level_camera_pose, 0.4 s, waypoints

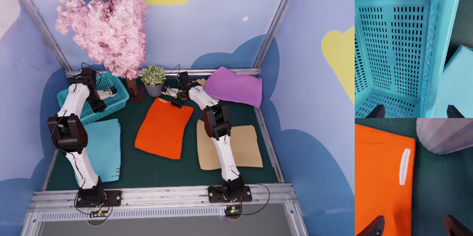R -5 926 728, -40 84 36, 29 -26 92, 75. L -411 843 621, -12 96 26, 56 28 -78, 75. Camera 984, 1 84 54, 100 -1 0
R499731432460584536529474592075 L397711405488596526556528422075

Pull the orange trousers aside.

R497732431459585534526476593075 L397711403486597520553524419075
